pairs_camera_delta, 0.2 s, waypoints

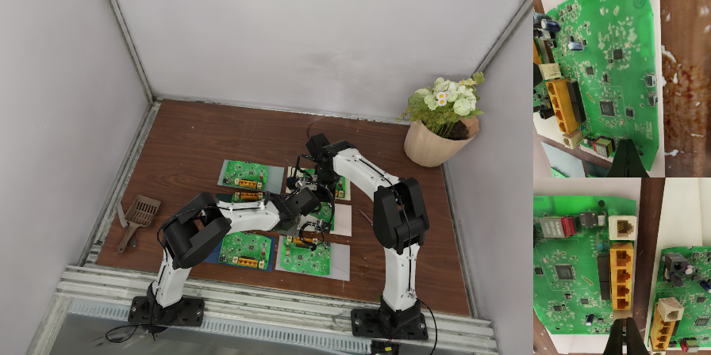R 176 68 1046, -1 53 85, 14 -84 53, 5. L 94 133 1029, 24 13 96, -25 97 -7, 3. Camera 959, 2 -54 -84

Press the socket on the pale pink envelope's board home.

R: position x=+0 y=+9 z=+9 rotation rx=-1.1 ry=+0.3 rz=-0.2 grip=-1 | L: position x=-17 y=+22 z=+12 rotation rx=-3.4 ry=-3.4 rz=+2.4 grip=-1
